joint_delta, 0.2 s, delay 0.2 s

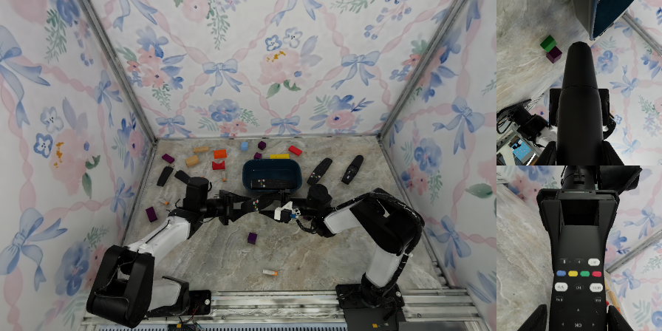R joints 33 105 33 70 -49 -47, 269 20 149, 13 99 -3, 71 -8 70, 45. L joints -18 75 34 7 53 -104, 265 78 161, 22 -92 -33, 71 -8 70, 37. Camera -118 68 882, 61 0 -80, -3 -100 -2

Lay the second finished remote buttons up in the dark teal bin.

R499512512494502499456 L501499502496502501463
